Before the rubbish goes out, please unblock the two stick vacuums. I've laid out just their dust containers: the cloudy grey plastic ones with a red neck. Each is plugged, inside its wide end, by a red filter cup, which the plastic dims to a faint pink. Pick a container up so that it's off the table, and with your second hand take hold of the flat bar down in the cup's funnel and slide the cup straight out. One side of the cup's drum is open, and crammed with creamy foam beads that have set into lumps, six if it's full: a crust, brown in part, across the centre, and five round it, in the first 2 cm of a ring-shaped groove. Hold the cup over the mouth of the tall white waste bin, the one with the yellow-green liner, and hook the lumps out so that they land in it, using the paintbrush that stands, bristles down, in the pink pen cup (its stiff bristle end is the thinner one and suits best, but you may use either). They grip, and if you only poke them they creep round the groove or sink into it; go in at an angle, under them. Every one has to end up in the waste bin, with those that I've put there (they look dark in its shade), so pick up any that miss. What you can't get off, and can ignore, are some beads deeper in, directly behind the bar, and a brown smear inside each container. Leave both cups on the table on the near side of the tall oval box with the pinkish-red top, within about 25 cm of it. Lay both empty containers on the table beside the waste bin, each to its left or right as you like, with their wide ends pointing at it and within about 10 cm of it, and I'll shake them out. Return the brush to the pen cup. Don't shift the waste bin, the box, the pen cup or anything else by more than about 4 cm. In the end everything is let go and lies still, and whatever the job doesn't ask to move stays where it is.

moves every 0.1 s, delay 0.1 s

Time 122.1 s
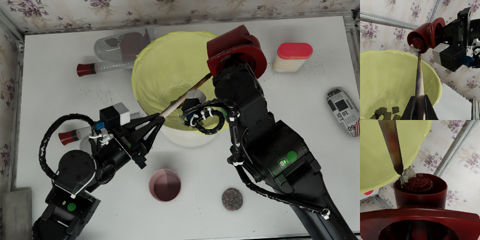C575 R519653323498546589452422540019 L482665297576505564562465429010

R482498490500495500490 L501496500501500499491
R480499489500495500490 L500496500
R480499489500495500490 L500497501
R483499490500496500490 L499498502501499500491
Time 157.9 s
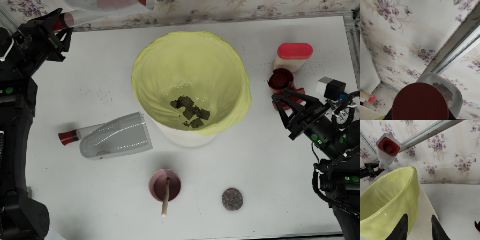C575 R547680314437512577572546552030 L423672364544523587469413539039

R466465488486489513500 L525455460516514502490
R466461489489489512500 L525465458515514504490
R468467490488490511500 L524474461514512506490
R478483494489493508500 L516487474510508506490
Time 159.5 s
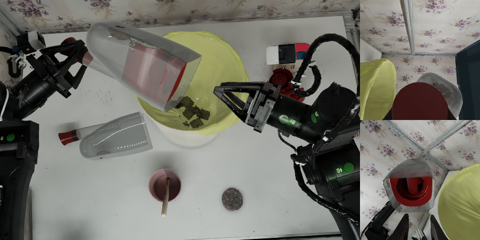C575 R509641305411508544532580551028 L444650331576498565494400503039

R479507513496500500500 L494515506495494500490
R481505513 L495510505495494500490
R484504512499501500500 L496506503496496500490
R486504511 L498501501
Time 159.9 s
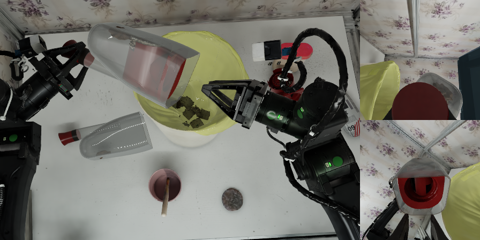C575 R504642306410508542531581550028 L443655332573501568494400507039

R487505511 L500497498
R486504512 L501495497
R486503511500500500500 L502495497
R488503510 L502496498
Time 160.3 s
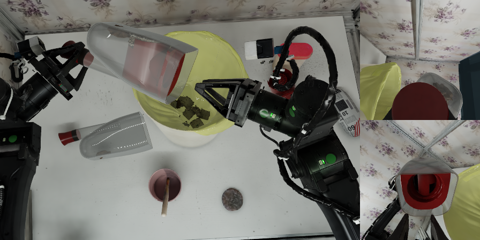C575 R501642307410509542531581549028 L443655333571502570494401510039

R491503509 L501497499
R493503508 L501498500
R494503508 L501498500
R494503508 L501498500
R494504508 L500498500
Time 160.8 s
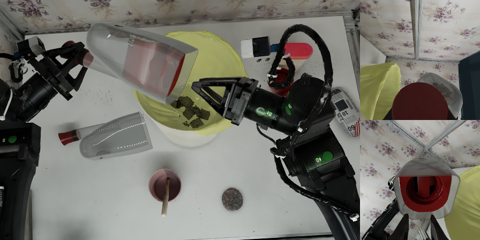C575 R500642307410509542531581550028 L443655332571502570494401509039

R495503507 L501498500
R497502504 L501498500
R499499501 L501498500
R500497500 L500498500
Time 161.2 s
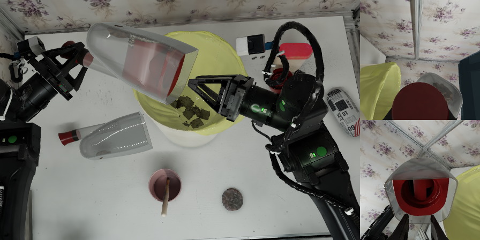C575 R498644309410509542531582549028 L443655332571502570494401509039

R500498499 L500498500
L500498500
L500498501
hold
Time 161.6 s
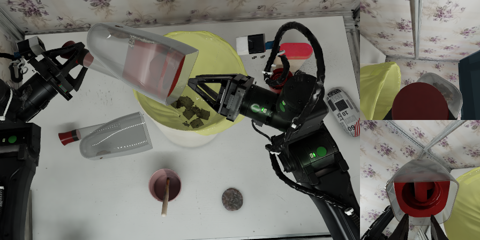C575 R498643309410509542531581549028 L443655332572502570494401509039

hold
hold
L500502501
L500503501
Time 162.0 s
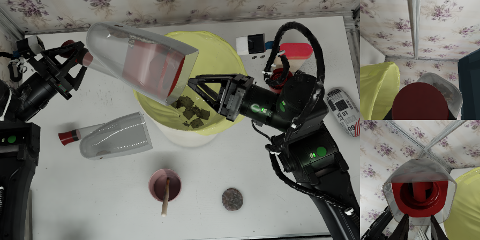C575 R498643309410509542531581549028 L443654332572501569494400508039

L500503501
R497499503502500501500 L500503501
R493497506505499501500 L500503501
R487500511504499501500 L500503501
R483505516 L499502501
R479507518 L500502501
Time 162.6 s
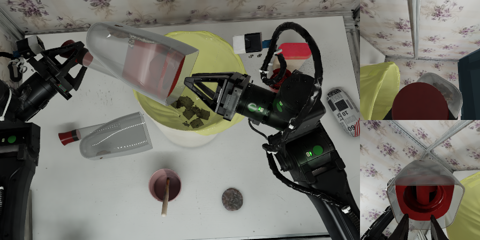C575 R496642310409506541529580552028 L443654332572501569494400508039

R478506518 L500502501
R485503513 L500502501
R488501511 L500502501
R489501510 L500502501
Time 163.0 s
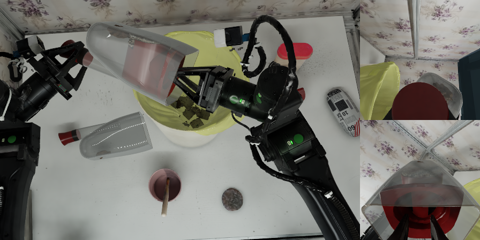C575 R489644313409506541529580553028 L443654332572501569494400508039

R491501509 L500502501
R492504509 L500502501
R493505509 L500502501
R493504509499501499513 L500502501
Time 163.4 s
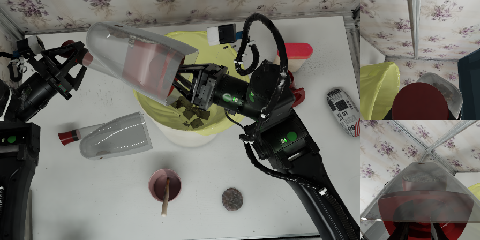C575 R486643315409506541529579554028 L443654332572501569494400508039

R493504508499501499513 L500502501
R494505507499501499509 L500502501
R493505505 L500502501
R493504505 L500502501
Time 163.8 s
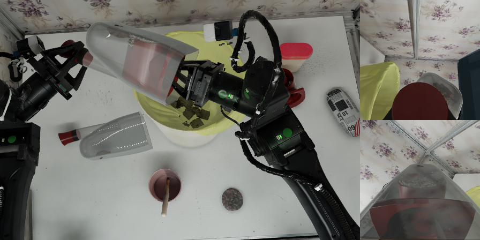C575 R484643316410506542530579553042 L443654332572501569494401508039

R492503505 L500502501
R491503505499499500492 L500502501
R491503504499499500492 L500502501
R493503503
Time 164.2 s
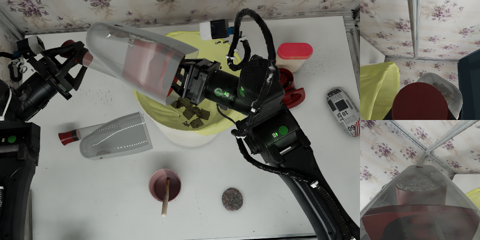C575 R483644317410506542530579553037 L443654332572501569494401508039

R495503502
R496502501
R496502501
R496502501
R496502501
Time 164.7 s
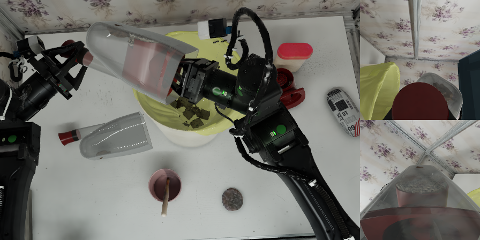C575 R482644318410506543530580552035 L443654332572501570494401508039

R496502500
R497501500
R499500500
hold
